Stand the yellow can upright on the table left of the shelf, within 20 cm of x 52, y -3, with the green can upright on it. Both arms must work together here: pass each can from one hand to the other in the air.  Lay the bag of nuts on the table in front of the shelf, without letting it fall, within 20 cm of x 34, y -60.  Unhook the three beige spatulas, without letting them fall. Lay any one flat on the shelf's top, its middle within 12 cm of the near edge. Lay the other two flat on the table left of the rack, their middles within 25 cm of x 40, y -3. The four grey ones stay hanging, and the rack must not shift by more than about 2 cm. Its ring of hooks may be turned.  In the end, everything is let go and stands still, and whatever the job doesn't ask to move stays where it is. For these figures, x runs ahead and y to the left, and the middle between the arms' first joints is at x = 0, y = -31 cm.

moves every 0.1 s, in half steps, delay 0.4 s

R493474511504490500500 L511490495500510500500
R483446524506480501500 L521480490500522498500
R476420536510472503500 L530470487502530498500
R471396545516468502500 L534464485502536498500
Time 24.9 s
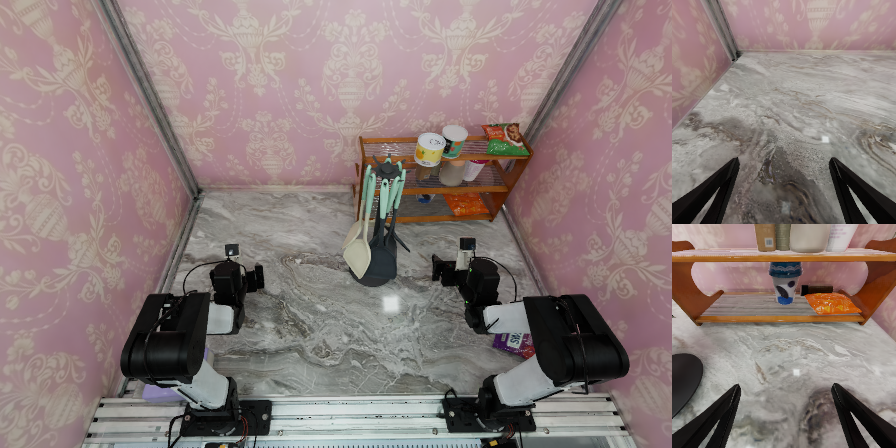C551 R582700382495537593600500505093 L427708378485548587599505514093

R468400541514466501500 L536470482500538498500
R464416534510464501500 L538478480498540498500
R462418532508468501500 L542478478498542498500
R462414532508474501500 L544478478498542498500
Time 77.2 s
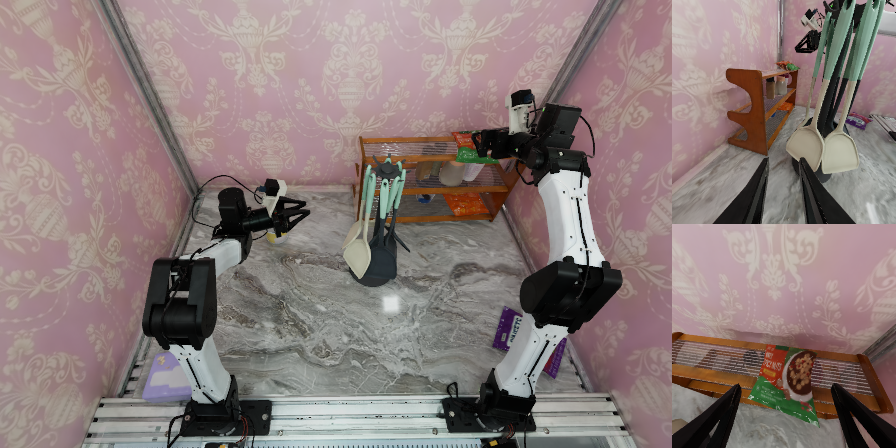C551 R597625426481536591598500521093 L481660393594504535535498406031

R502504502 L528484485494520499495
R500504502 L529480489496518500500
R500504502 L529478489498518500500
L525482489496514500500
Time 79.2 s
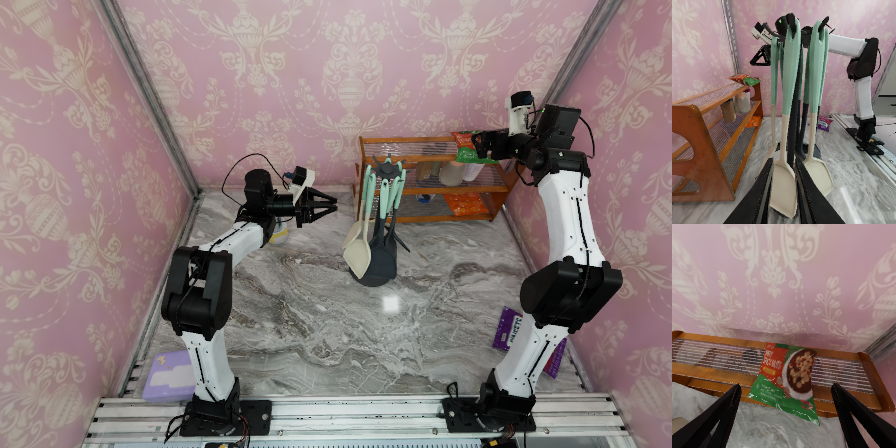C551 R597626426481537591598501521093 L499651387600500503503499400023

hold
hold
R493498491501496490493 L530500503500504500505
R484498480504492480493 L560502506500510500505
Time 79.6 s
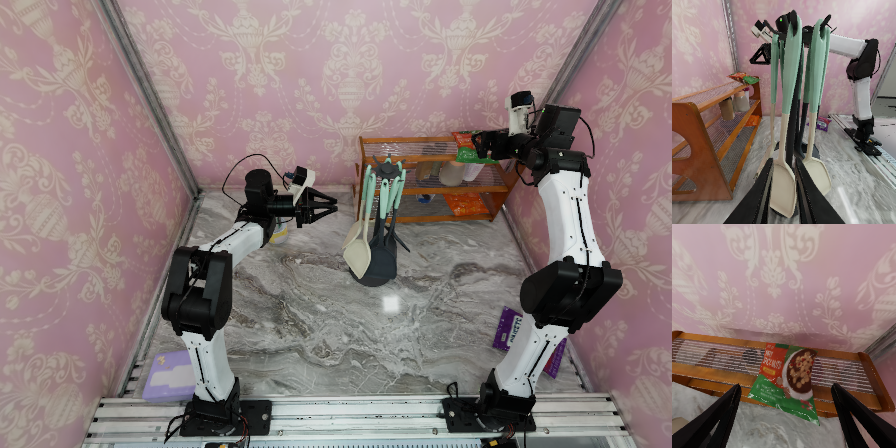C551 R597626426481537591598501521093 L499651387600501503503497400023

R477494469507488473490 L584506509500512500500
R479480472508490477494 L559510508498508500500
R479466474517488470492 L535508510
R482472476520488460495 L519502510
R487490474519490450495 L517498512500492500500
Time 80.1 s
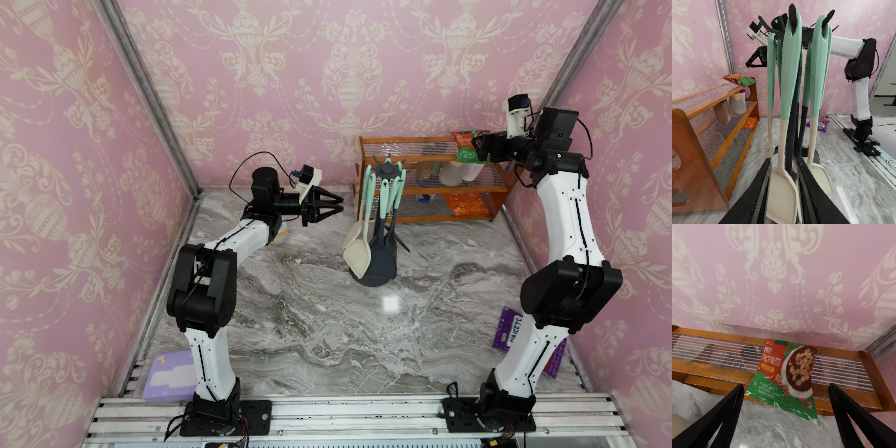C551 R597629425481539590598497522085 L505651387600501498498498400028

R490492479522492446500 L521498510500492500500
R494492483522492442500 L525502509
R497488486524494442500 L525502509
R499484488526494440495 L521504508
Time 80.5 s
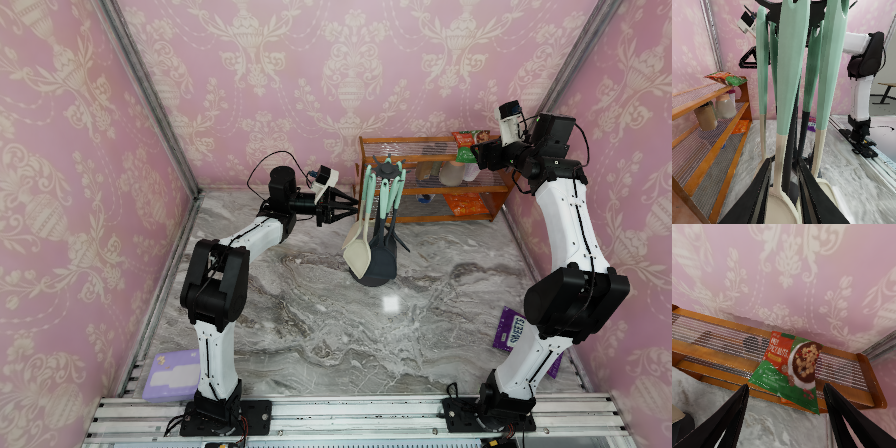C551 R595630421482539590595483527076 L512652387600501494494497400028

R497486488526494440495 L518504504
R499486490526494440500 L510502505
R499484490526494440500 L505502507
R501484490526496440500 L499502508
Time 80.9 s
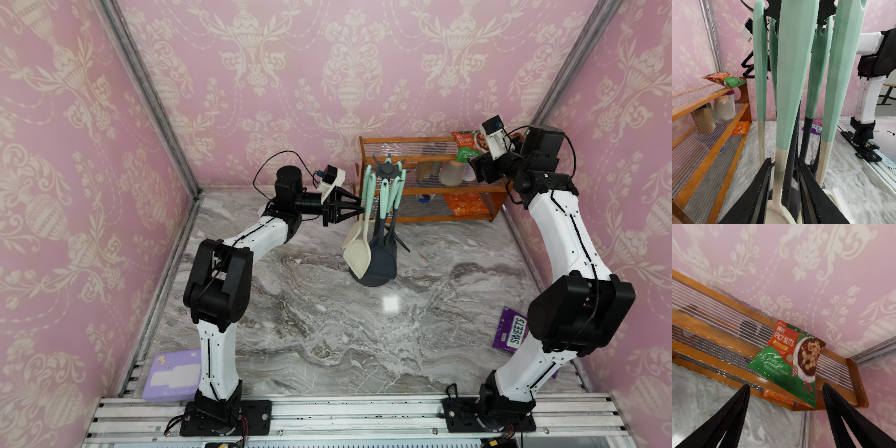C551 R594635419487538592586458529074 L516652387600501494494496400028

R501484490526496440500 L499500508
R499482490526496440495 L499502508
R499482492528496441495 L499502508
R499482492528496443500 L499500506
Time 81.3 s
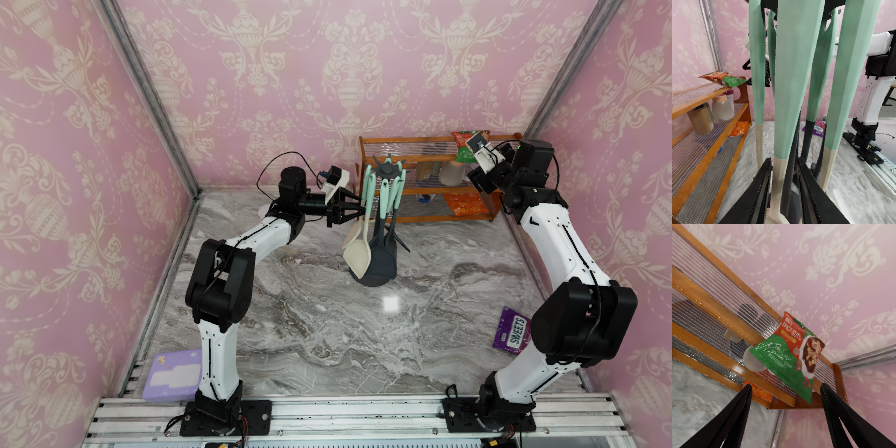C551 R593639417493533594569434528070 L518652386600501495495496400028

R499482490528496443500 L500500504
R499480492526496442500
R499476494528496441500
R498470516528494441500
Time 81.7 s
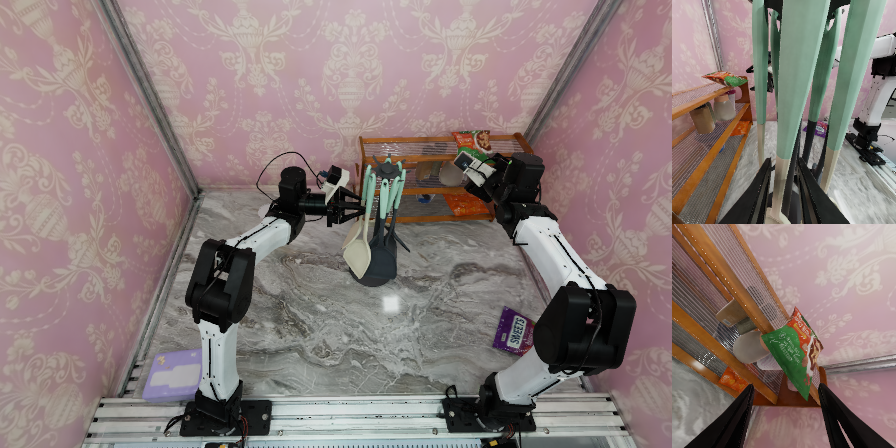C551 R593644415499527596547415524066 L518652387600501496496496400028

R499466532526494444500
R496466534520496458500
R498482540513498473500
R496482538508498485500
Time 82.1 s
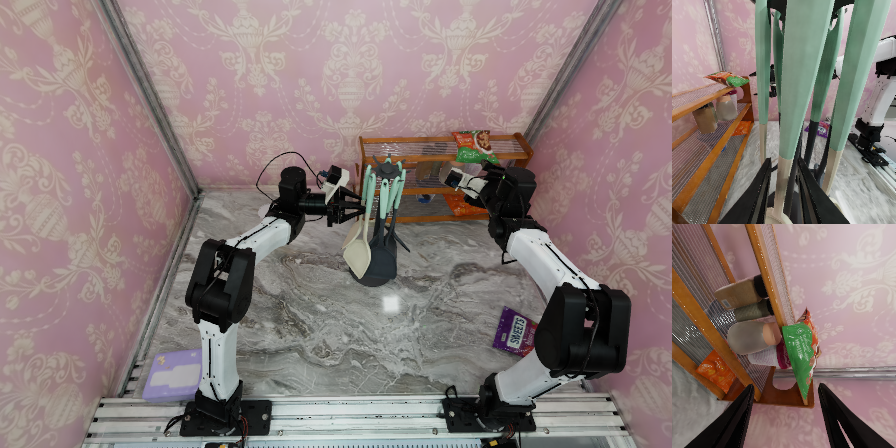C551 R594647415502519598522404518066 L518652387600501497497496400028

R496474538509498491500
R496476534507500495500
R496484524
R496490524
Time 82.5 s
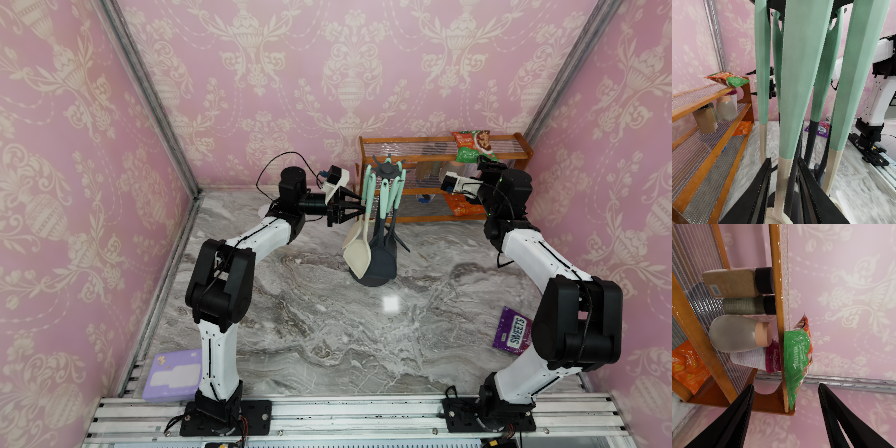C551 R594646419502512599503401512066 L518652387600501497497497400028

R496492524
R495492528
R495492528
R496492522
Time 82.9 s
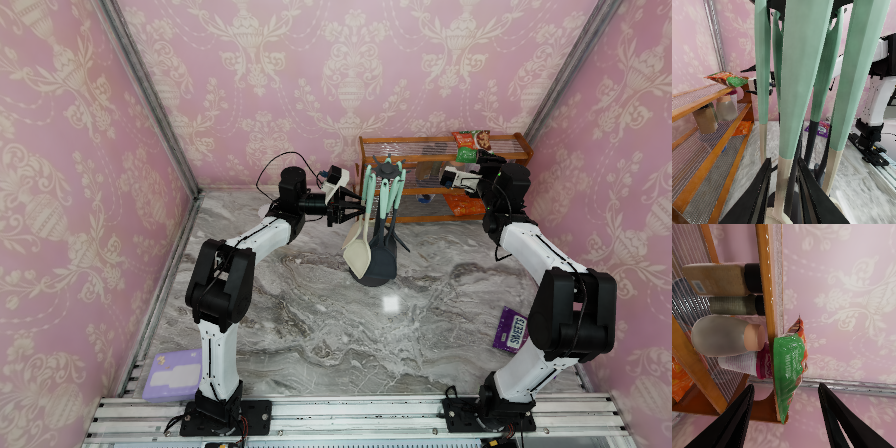C551 R594644422502509600501400509066 L518652387600501497497497400028

R494494516
R495496512
R495496512
R495496512
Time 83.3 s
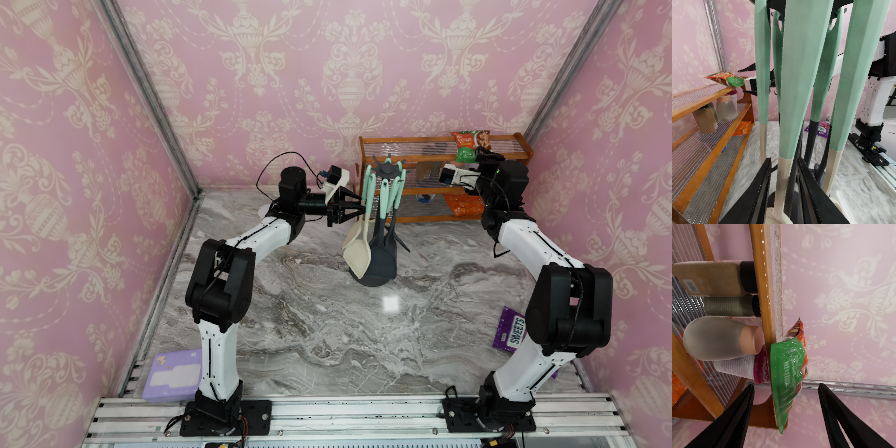C551 R594644425502509600500400509066 L518652387600501497497497400028

R495496512
R495498508
R498502504
hold
R502504502
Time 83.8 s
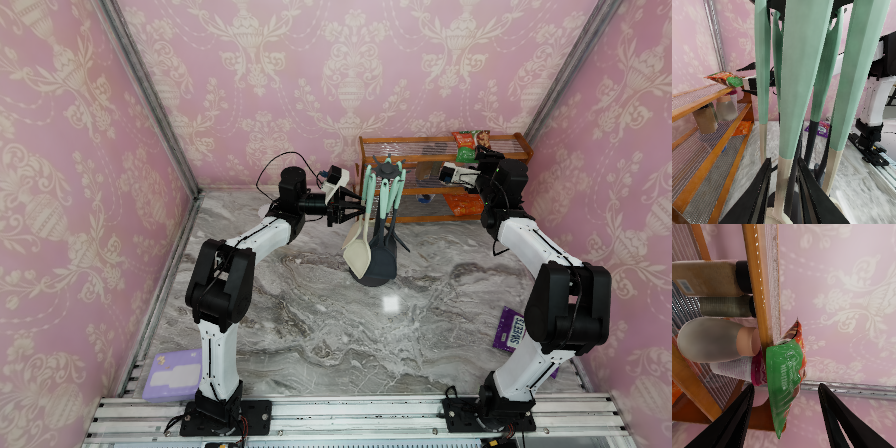C551 R594643426502508600500400508066 L518652387600501497497497400028

hold
hold
hold
hold
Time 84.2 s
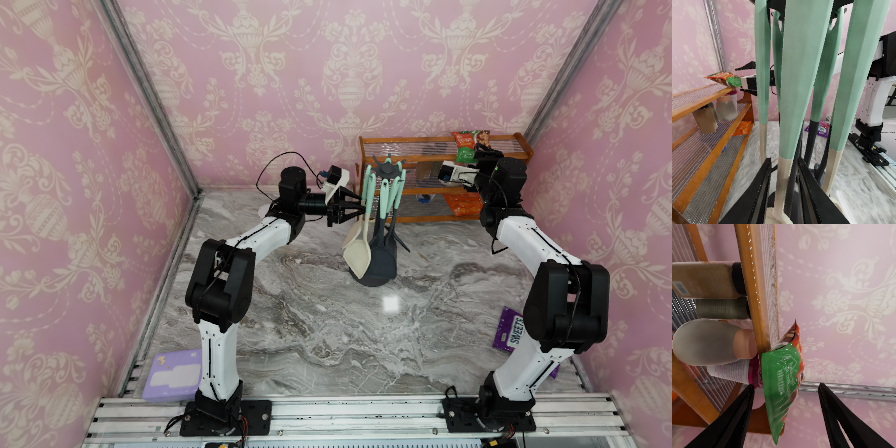C551 R593643426502508600500400508066 L518652387600501497497497400028

hold
hold
hold
R500500500500500500492 L498502500500500500492
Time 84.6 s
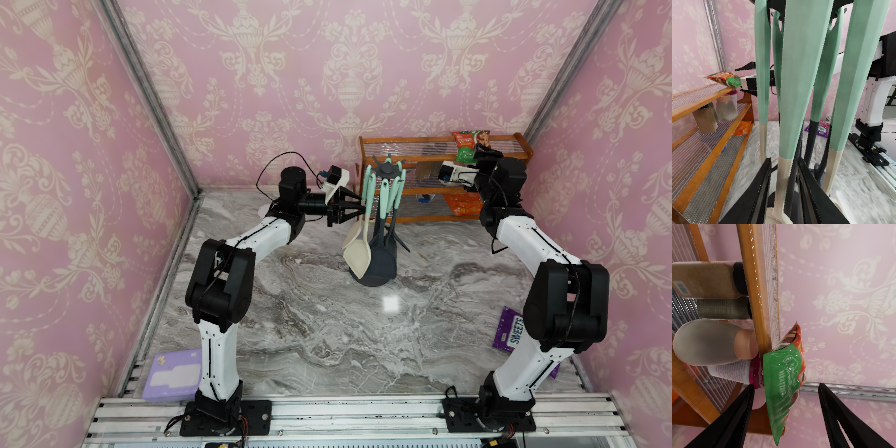C551 R593643427502508600500400508066 L518652387600501497497497400028

R500500500500500500492 L500500500500500500492
R500498500500500500483 L498500500500500500484
R500500500500500500483 L498502500500500500486
R500500500500500500483 L500502500500500500489
R500500500500500500483 L500502502500500500491
R500500500500500500483 L500502502500500500495
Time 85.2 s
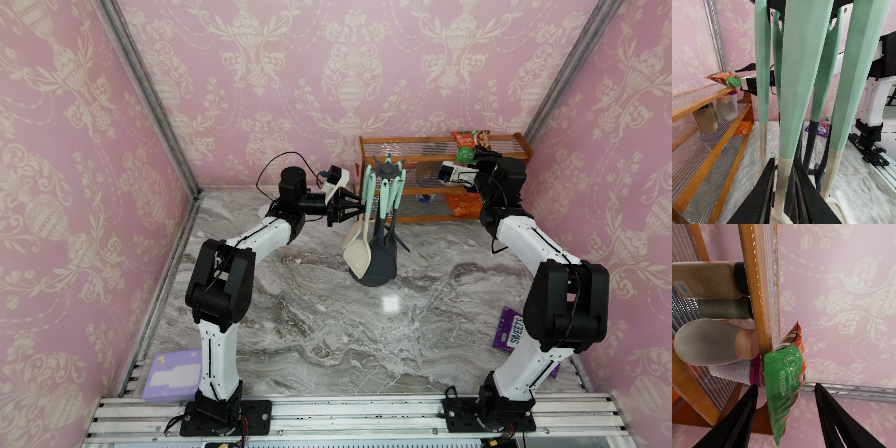C551 R593643427502509600500400509056 L518652387600501497497497400017

R500498500502500500483 L498502502500500500495
R500496500502500500484 L500502500500500500495
R500496500502500500486
R500496498502500500489
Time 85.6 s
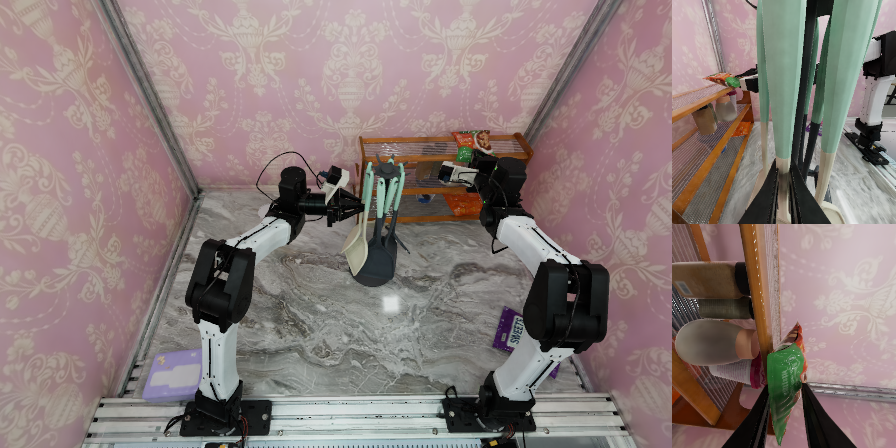C551 R593644427502509600500400509029 L518652387600501496496498400011

R500496498502500500490
R500496498502500500494
R500496498502500500494
R500480496502500500494 L496496502
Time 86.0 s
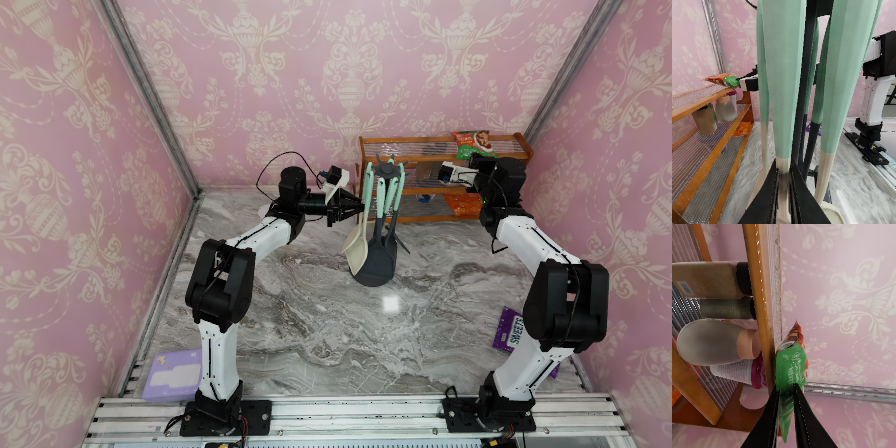C551 R593644427502509600500400509015 L518652387600501496496498400011

R501466494 L494490501
R500454478 L490488503
R500444464 L488484503
R500446462 L488484503
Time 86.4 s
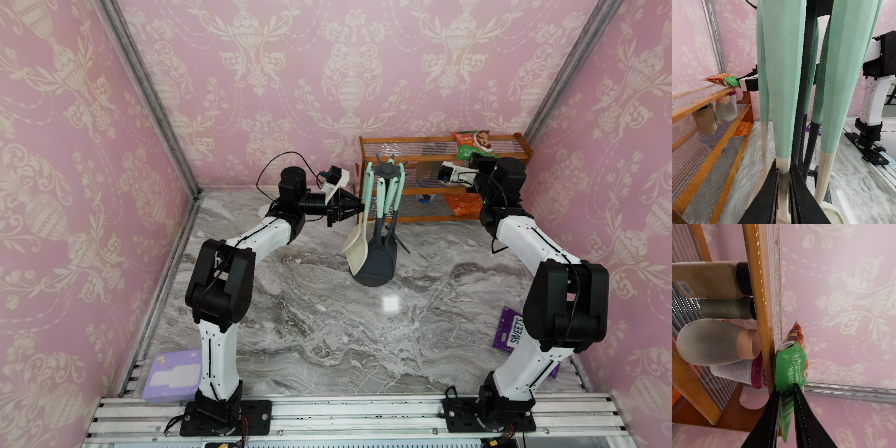C551 R593644427502509600500400509015 L518652387600501496496498400011

R499446454 L483482504
R499456452 L481480504
R499470452 L479478506
R501476456 L479478508
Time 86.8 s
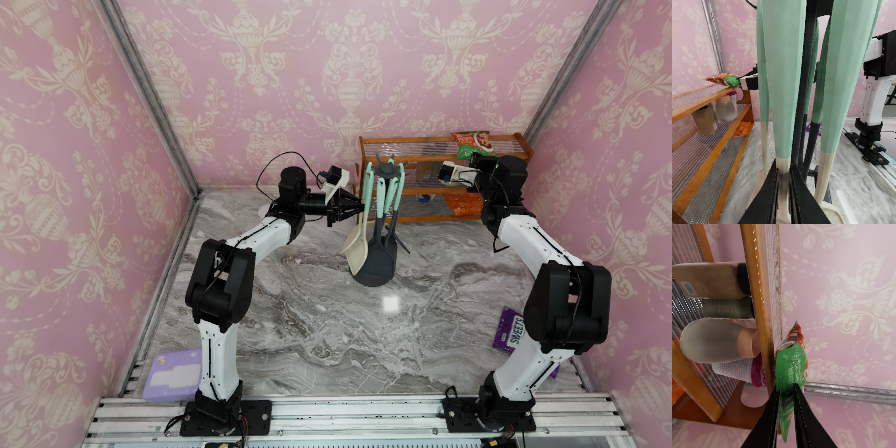C551 R593642425502511599500401511015 L518652387600501496496498400011

R502480466 L479478508
R501482474 L475476509
R500484480 L471474511
R500484482 L469474513
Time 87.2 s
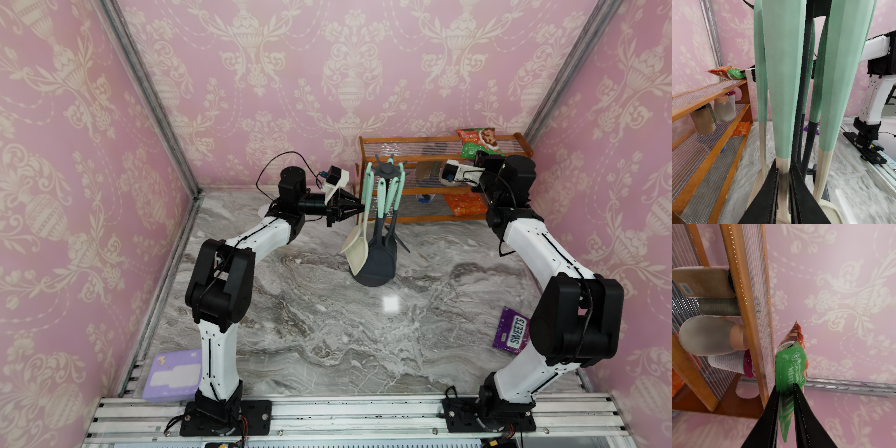C551 R593637420502509600500400509015 L518652387600501495495497400011

R502484482 L467474513
R502482482 L467474513
R499482486 L469472511
R499486492 L475472509
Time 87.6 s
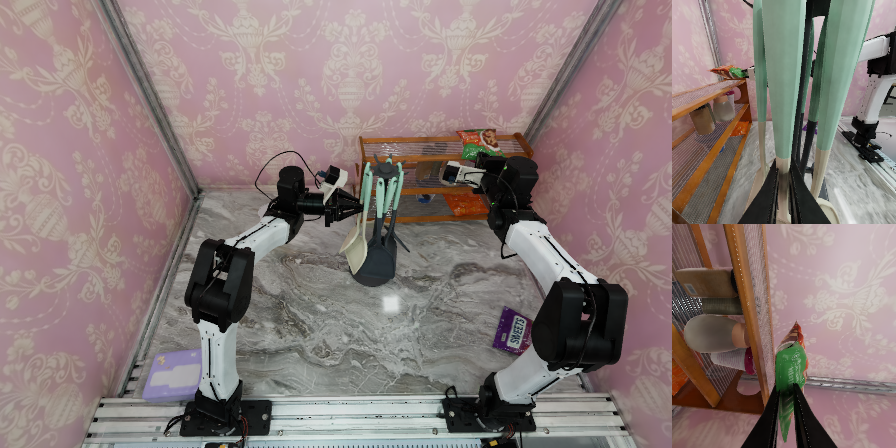C551 R593637419502510600500400510015 L517652386600501494494497400011

R500496496 L479472508
R502504500 L483474506
R500506502 L483474506
L483474506
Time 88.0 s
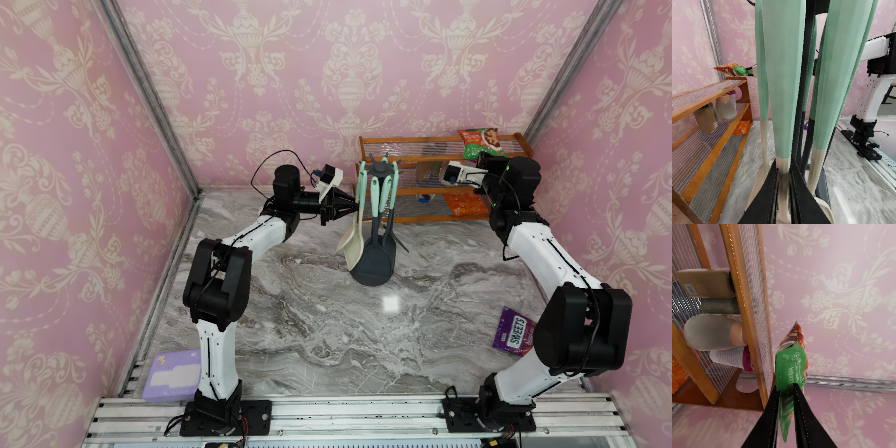C551 R593635417502508600500400508015 L514652387600501494494497400011

L485474505
L490476501
L496478498
L500482496
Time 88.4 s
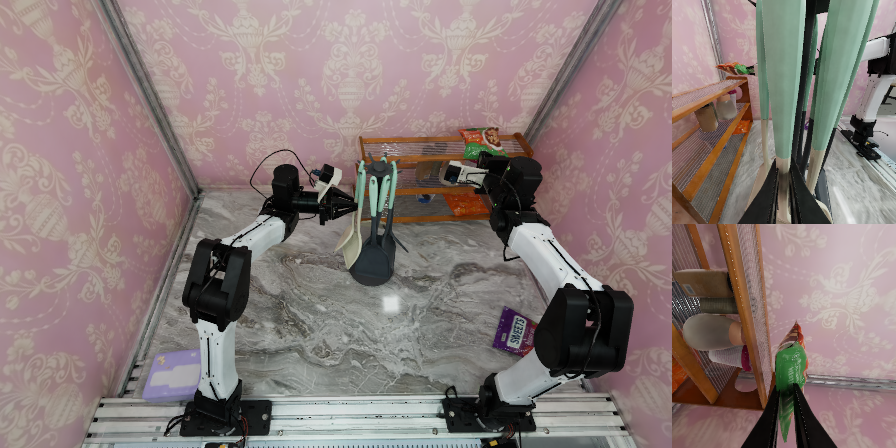C551 R593635417502508600500400508015 L514651388600501494494497400011

L502488496
L507492495
L509492493
L509494493
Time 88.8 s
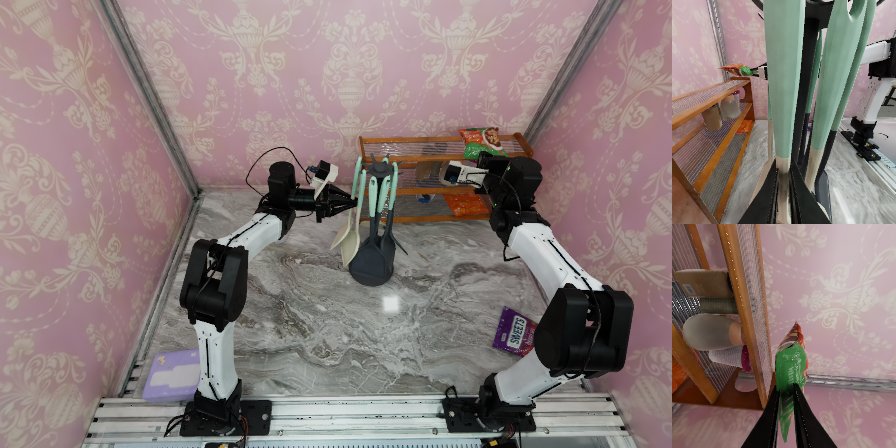C551 R593635417502508600500400508015 L511650389600501496496496400011

L507494495
L504496496
L504496496
L504498496
